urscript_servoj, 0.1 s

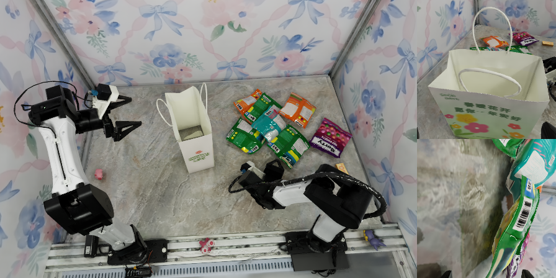R joints 50 96 27 2 62 -27, 275 -210 34, 79 -43 -44, 40 -19 90, 52. L joints 20 96 104 -88 73 81, 343 262 357, 38 -88 -30, -92 -39 -1, 92. Camera -103 46 970, 49 0 -87, -5 -100 -2
servoj([0.8646, 1.6832, 0.4715, 0.0359, 1.0739, -0.4653]) # right
rq_move(112) # right
servoj([0.3541, 1.6832, 1.8203, -1.5401, 1.2743, 1.4125]) # left
rq_move(3) # left

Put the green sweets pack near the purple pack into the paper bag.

rq_move(113) # right
servoj([0.3596, 1.6787, 1.8209, -1.5750, 1.3133, 1.4192]) # left
rq_move(0) # left
